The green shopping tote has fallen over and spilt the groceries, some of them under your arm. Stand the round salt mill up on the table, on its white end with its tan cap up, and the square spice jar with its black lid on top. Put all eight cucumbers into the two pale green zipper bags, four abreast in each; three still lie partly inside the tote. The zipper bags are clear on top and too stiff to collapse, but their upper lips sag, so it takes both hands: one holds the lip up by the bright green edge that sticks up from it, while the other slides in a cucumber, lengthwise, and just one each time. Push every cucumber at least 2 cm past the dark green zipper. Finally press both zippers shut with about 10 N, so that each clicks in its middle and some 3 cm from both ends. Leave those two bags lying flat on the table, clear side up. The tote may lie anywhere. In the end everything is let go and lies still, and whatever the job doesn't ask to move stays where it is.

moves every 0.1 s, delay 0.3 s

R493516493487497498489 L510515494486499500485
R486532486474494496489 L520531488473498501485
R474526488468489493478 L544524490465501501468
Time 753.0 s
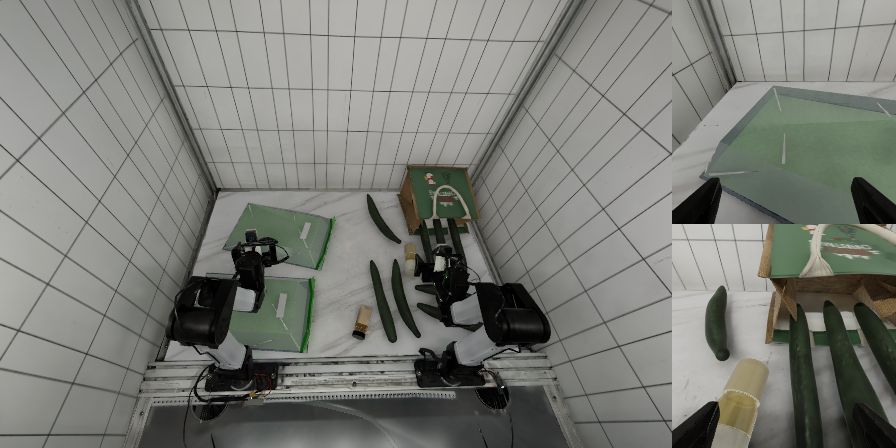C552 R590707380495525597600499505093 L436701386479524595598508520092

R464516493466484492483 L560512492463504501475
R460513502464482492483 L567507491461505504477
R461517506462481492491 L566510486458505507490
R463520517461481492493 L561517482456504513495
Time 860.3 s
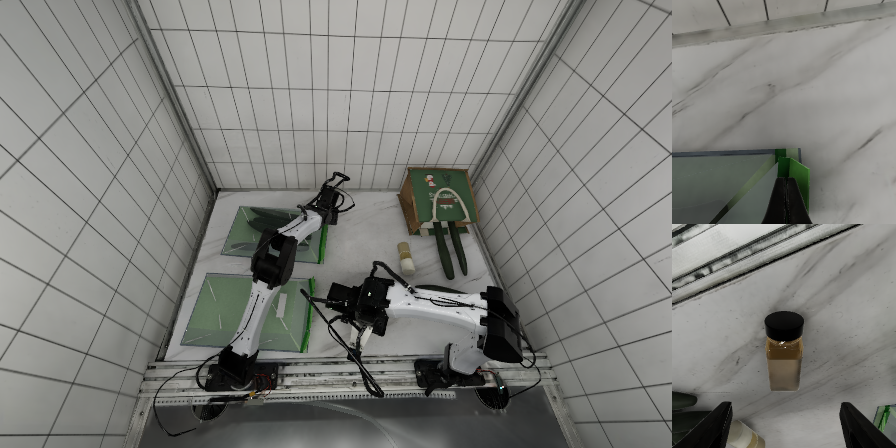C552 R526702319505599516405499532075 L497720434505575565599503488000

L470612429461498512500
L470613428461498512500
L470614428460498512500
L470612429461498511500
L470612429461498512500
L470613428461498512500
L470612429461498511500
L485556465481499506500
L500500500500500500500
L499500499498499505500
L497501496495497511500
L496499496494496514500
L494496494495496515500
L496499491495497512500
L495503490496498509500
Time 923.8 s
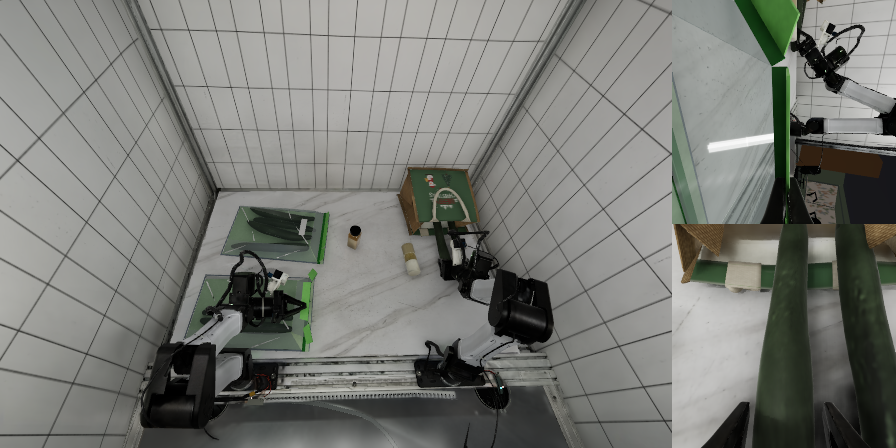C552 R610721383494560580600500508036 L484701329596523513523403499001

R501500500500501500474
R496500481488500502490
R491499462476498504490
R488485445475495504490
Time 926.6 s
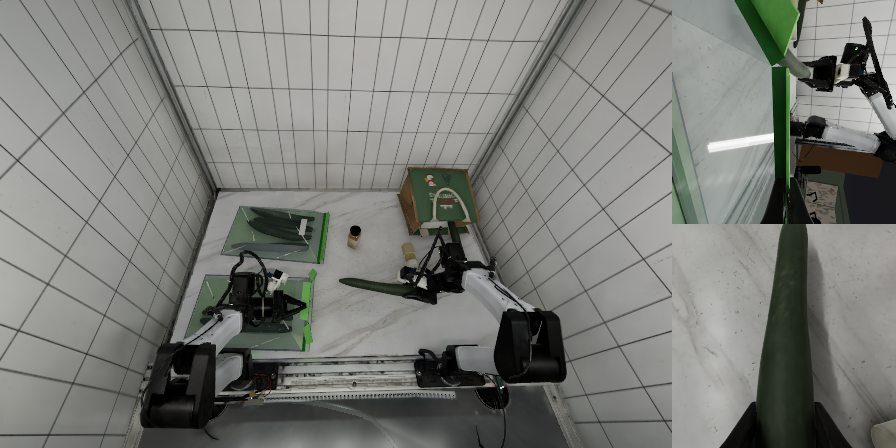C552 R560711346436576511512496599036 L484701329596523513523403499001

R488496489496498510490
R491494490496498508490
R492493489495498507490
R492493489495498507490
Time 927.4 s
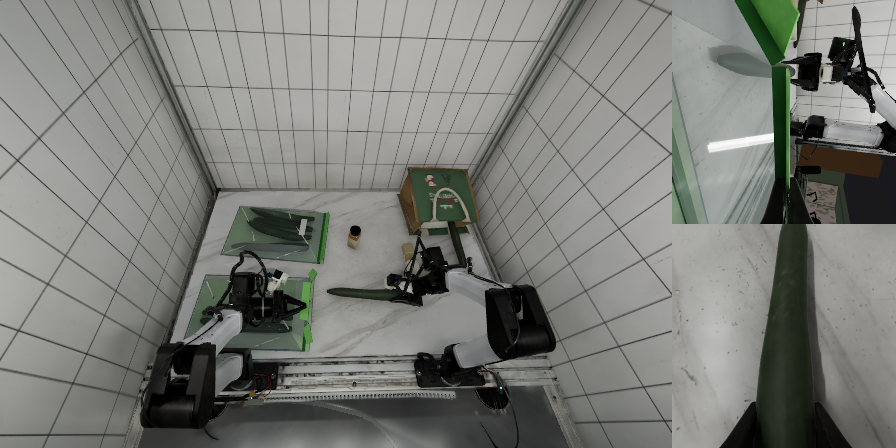C552 R553720346433574505503496600036 L484701329596523513523403499001

R494493496499498505490
R496494499500499504490
R498496500
R499497502
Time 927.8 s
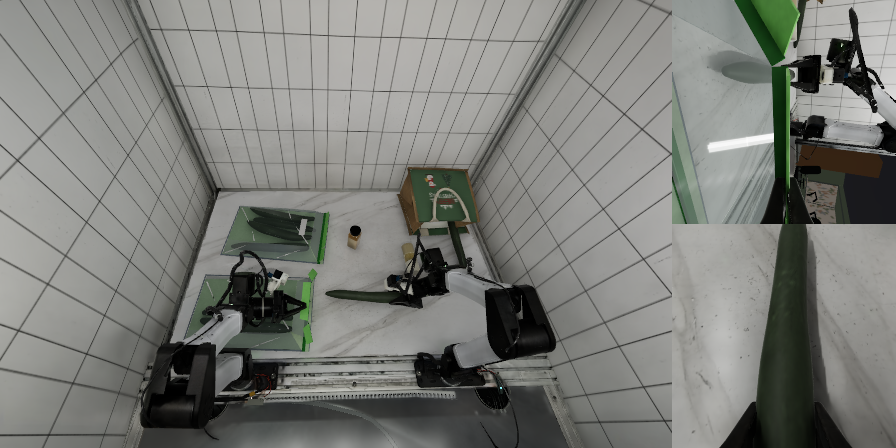C552 R552719344431572502502500600036 L484701329596523513523403499001

R500498502
R501499502
R501499502
R501499502
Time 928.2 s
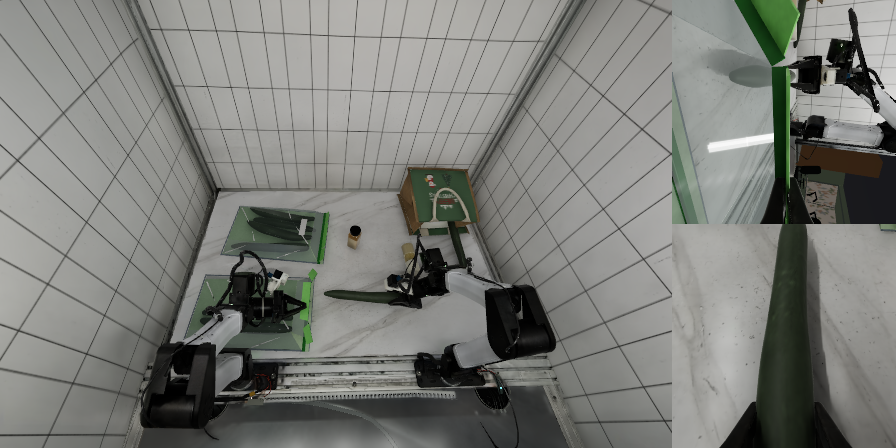C552 R551718343428570501502501600036 L484701329596523513523403499001

R501499502
R501499502
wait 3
R489501510502504499508
R479502520503508498500
R459503522503508499500
R447505522502508499500
R440507521501507500500
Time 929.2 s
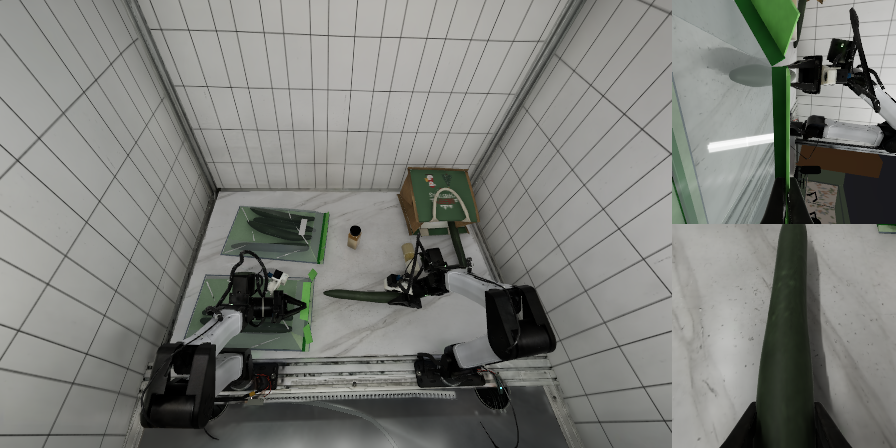C552 R548718344428569502502500600036 L484701329596523513523403499001

R439507522500508501500
R439505527502509502500
R438503530504509503500
R437502531504509504500
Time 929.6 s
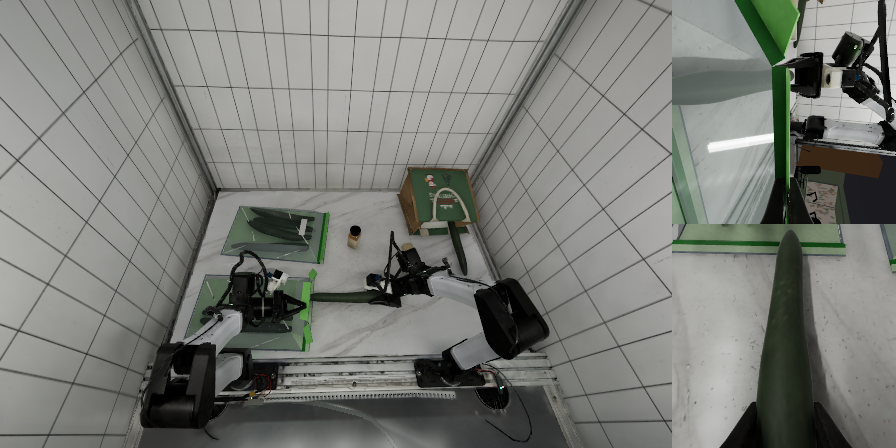C552 R532718343426568499499501600036 L484701329596523513523403499001

R436501531505509504500
R436501530505508505500
R435501528506508505500
R447502525506506504500
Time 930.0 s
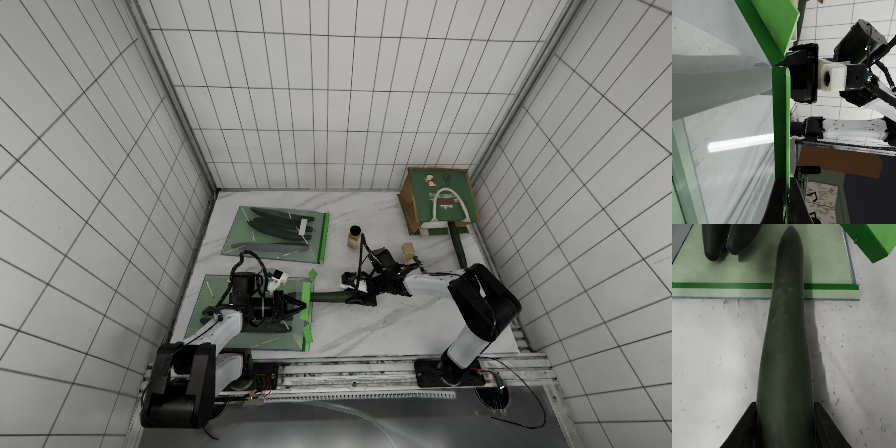C552 R512720344425565495498504600036 L484701329596523513523403499001

R459502521505506503500
R477503518505506501500
R488504517505505500500
R493505516506505500500
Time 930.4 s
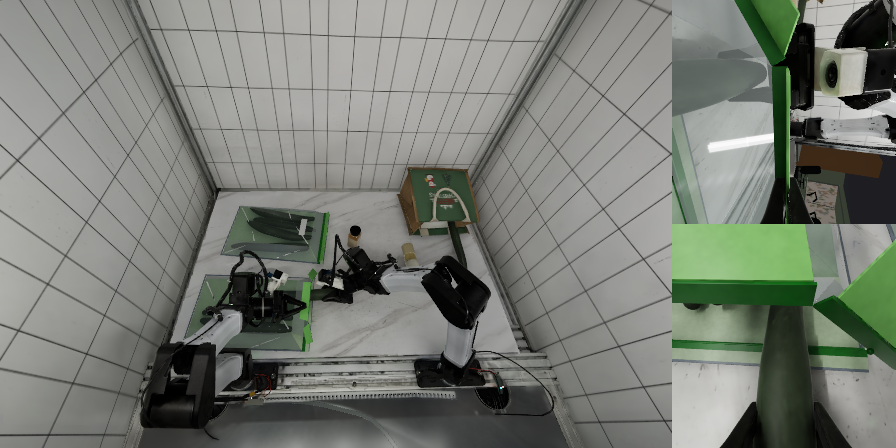C552 R494720346422562494496505600036 L484701329596523513523403499001

R493504516506505500500
R493504516506505500500
R493505516506505500500
R491501514506503502514
R489496511507500505514
R504494505506496509508
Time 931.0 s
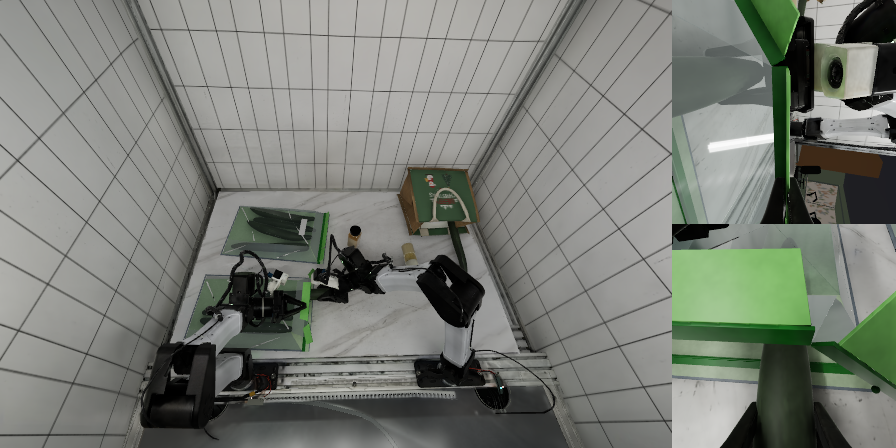C552 R491720346421561493495505600036 L484701329596523513523403499001

R519496498505492511500
R545504496503491513500
R565506497502491514500
R561507502501497509500
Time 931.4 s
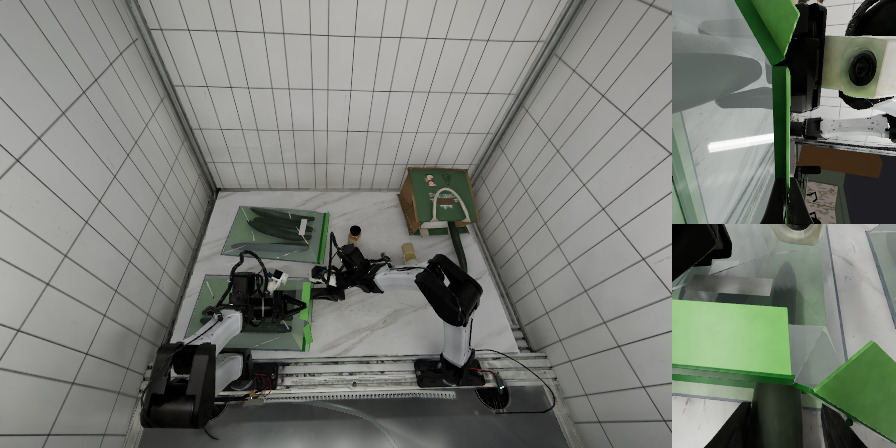C552 R489717348416554493492500600049 L484701329596523513523403499001

R547508505500502504500
R525505501
R513505497
R507504496
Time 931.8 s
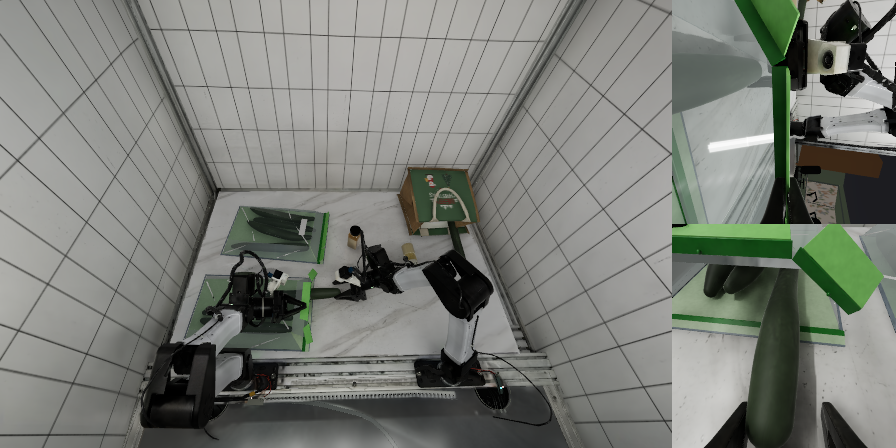C552 R507720350411545490489501599049 L484701329596523513523403499001

R506504496
R507505496500501497500
R507505496500502497500
R506505496500502497500
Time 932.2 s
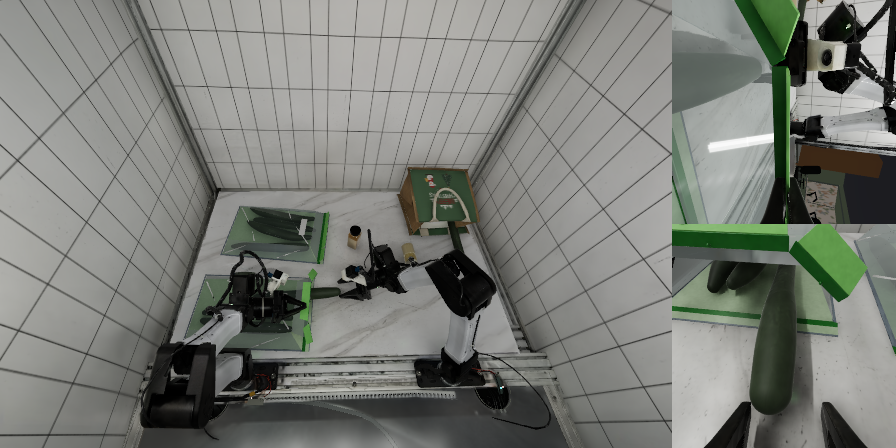C552 R510720351410543490489500599049 L484701329596523513523403499001

R505505498499502497500
R503504501500502497500
R502503502
R501502501
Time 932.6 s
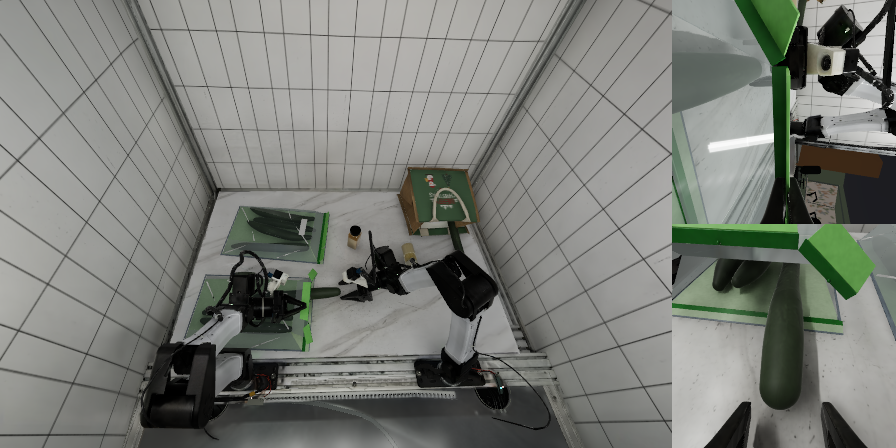C552 R511720349410543489488500599049 L484701329596523513523403499001

hold
hold
hold
hold
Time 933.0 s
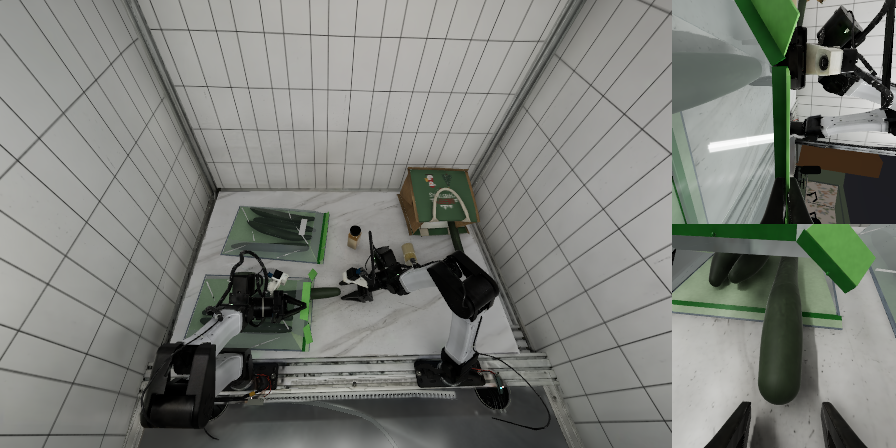C552 R511721350411545491490500599049 L484701329596523513523403499001

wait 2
R494494502500503504500
R488488504501507507500
R485490501501506506500
R483492498501503505500
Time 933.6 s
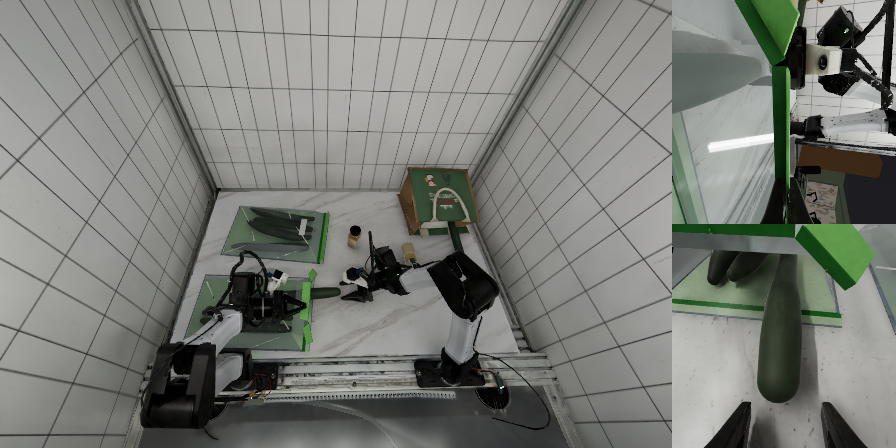C552 R511721350411545491490500600049 L484701329596523513523403499001

R487493498501500503500
R493497498500499502500
R497499499
R497499500
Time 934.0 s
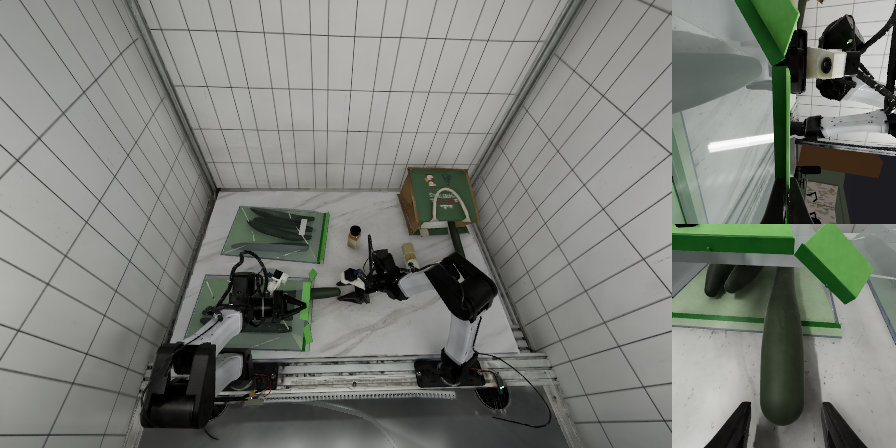C552 R508720349410542494493500600049 L484701329596523513523403499001

R497499500
R497499500
R497499500499500501469
R497499500500500501469
R497499500500500501484
R497499500500499501491
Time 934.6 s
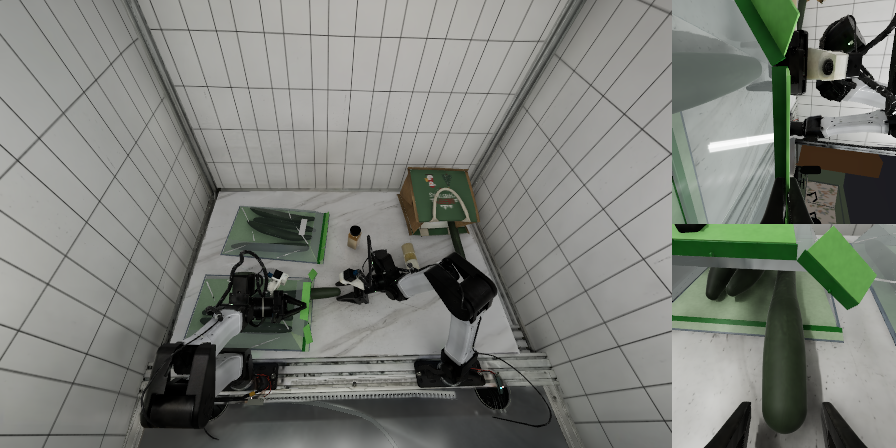C552 R508720348409542494493500600042 L484701329596523513523403499001

R497499500500499501491
R497499500501499501491
R498499500
R498499501
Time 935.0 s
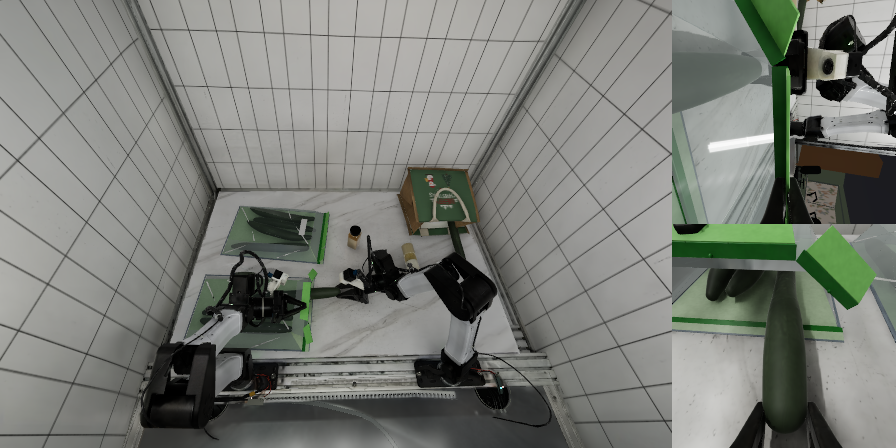C552 R507720348409542494494501600028 L484701329596523513523403499001

hold
hold
hold
hold
R486493506501501506505
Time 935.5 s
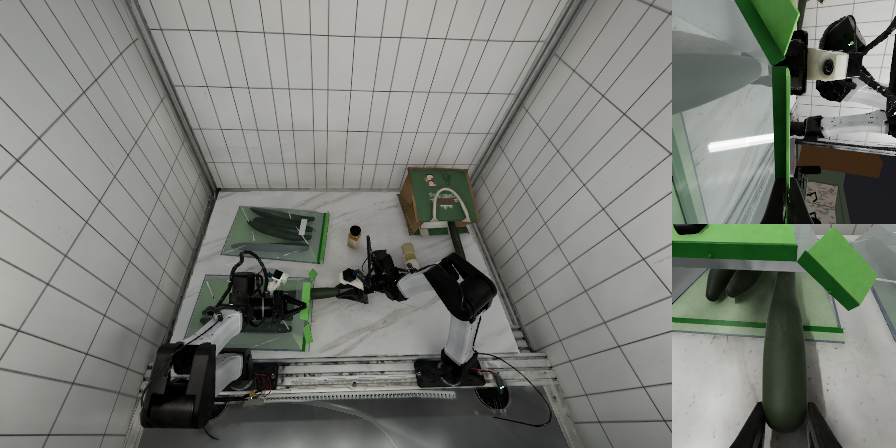C552 R507720348409542494493500600028 L484701329596523513523403499001

R473486511502503510500
R456484512501503514500
R445480513501502517500
R440481514501502517500
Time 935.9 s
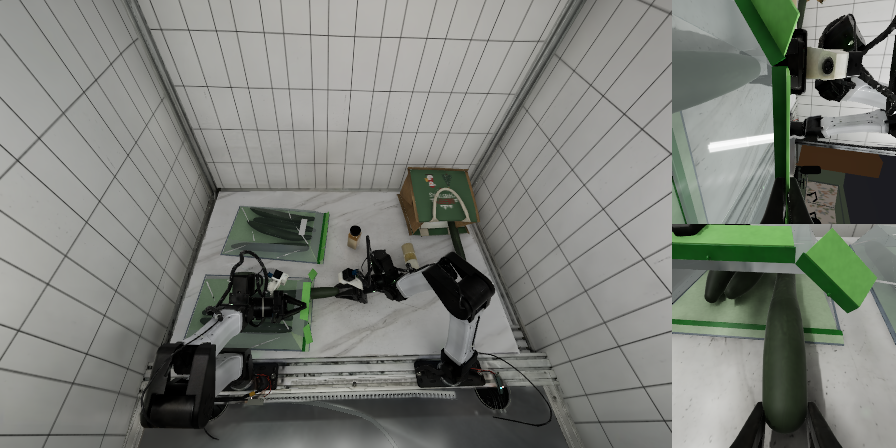C552 R505720349409540494493501600028 L484701329596523513523403499001

R440482514501503517500
R442484513501503514500
R443487513502503512500
R454489510502503509500
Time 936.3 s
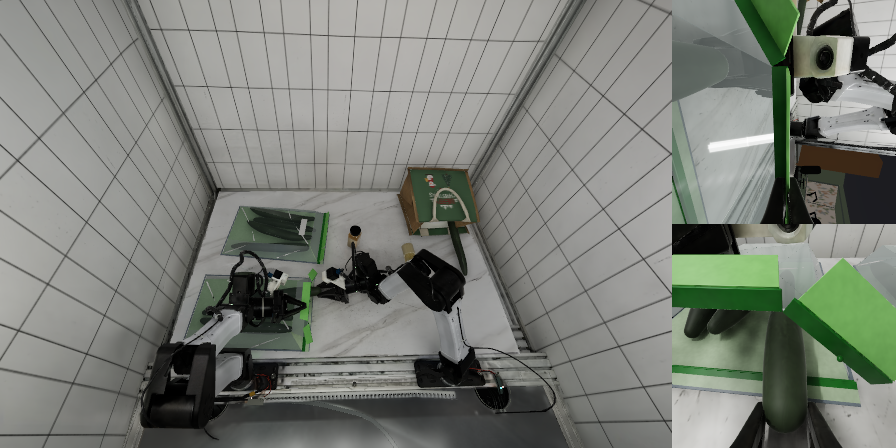C552 R489721349405530491491503600028 L484701329596523513523403499001

R466491507502502507500
R484493505501502504500
R493495505501502503500
R497496505501502502500
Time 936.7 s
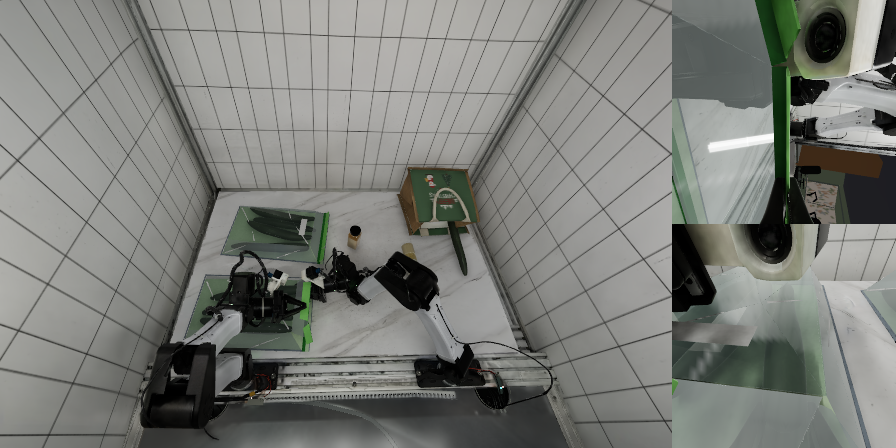C552 R471720350403521488488502599028 L484701329596523513524403499001

R497496506501503502500
R497496506501503501500
R497496506501503501500
R497496506501503501514
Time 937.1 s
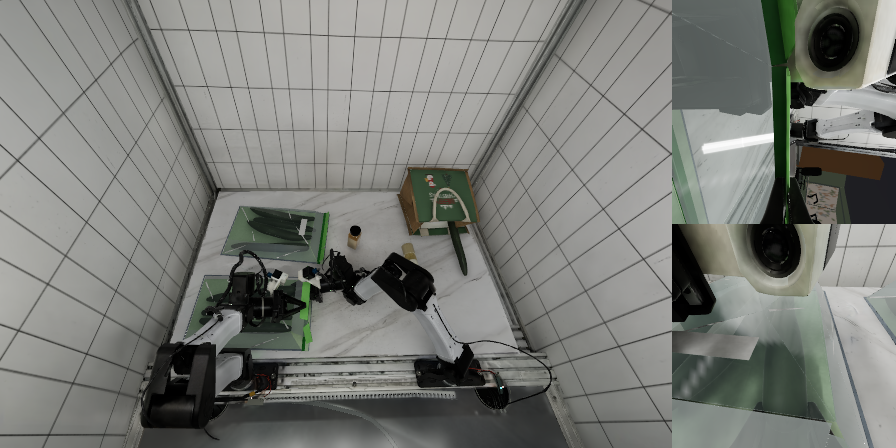C552 R469720349403519487487501599028 L484701329596524514524403500001

R497495506501503501510
R497495506501503501505
R499497510501505501500 L501499498
R500498510501504501500 L501499498
R499498510502504501500 L501499498
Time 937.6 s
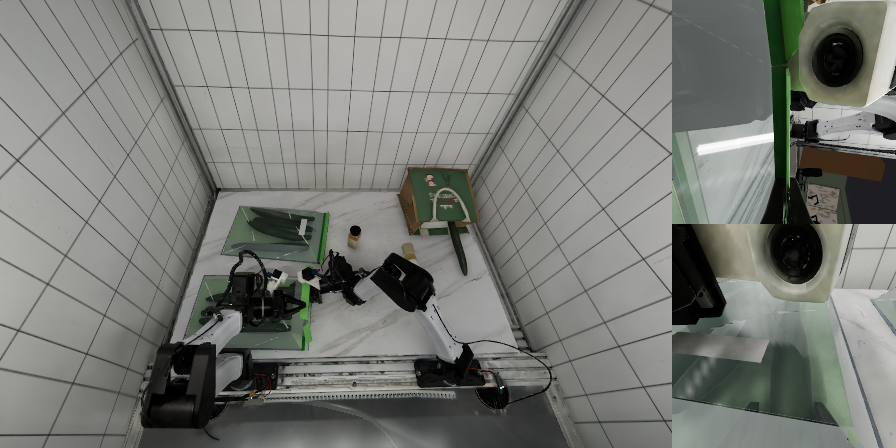C552 R468719348403518485485502599038 L483702329596524515525403500001

R499498508501504500500 L501499498
R499498508501504500500 L501499498
R499498508501504500500 L501499498
R499498508501504500500 L501499498
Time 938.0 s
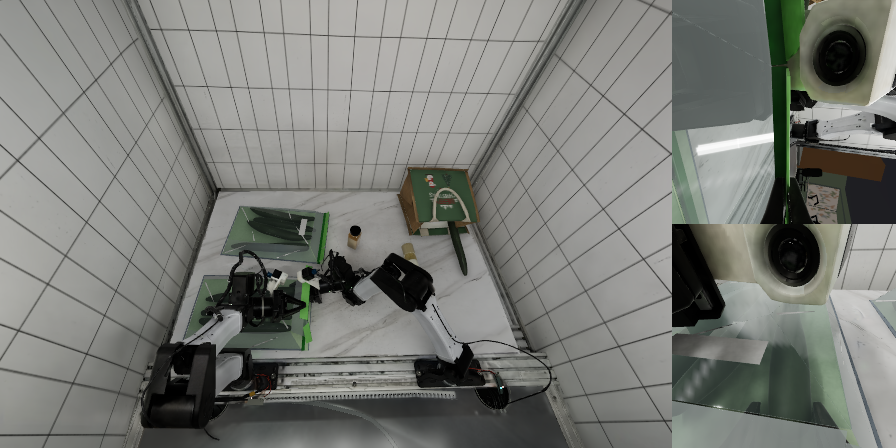C552 R468719348403518485485502599036 L483702329596524515525403500001

R514494502503500502500 L501499498
R529490497505497504500 L501499498
R555492496504497502500 L501499498
R577495494500498499500 L501499498
R585491498497506493500 L501499498
R584487502495514490500 L501499498
R582484501492520486505 L501499498
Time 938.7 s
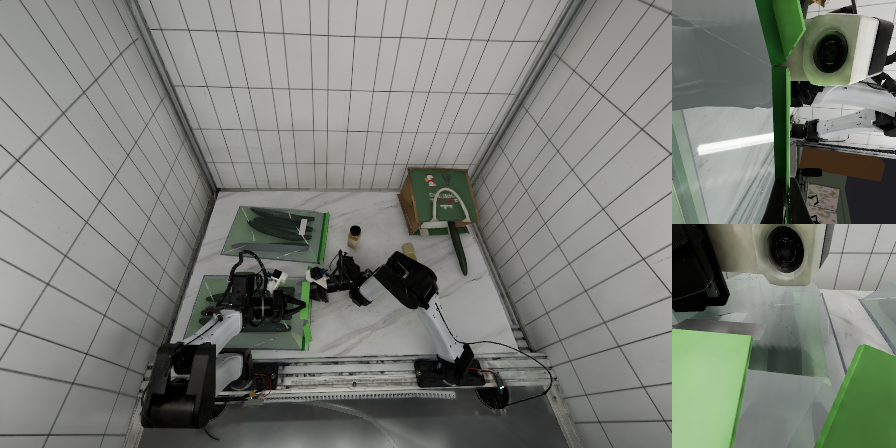C552 R477720350402517488488500599036 L483702329596524515524403500001

R582489501488525482505
R585501499485527480514
R588513497482527479511
R590525493479527479513
